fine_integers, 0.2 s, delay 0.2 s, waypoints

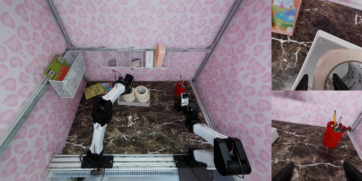R 380 -291 160, 95 1 -30, 5 -99 11, 84. L 511 162 106, 48 20 -85, 36 -93 -2, 43. Camera -115 58 880, 64 -1 -77, -1 -100 0
38037,-29063,15989,24744,1621,18211,8402,51130,16168,10591,-28707,-5233,-8014,4259

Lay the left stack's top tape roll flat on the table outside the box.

39149,-23800,17539,27461,4951,15209,7710,51181,16146,10592,-28778,-5076,-8011,0
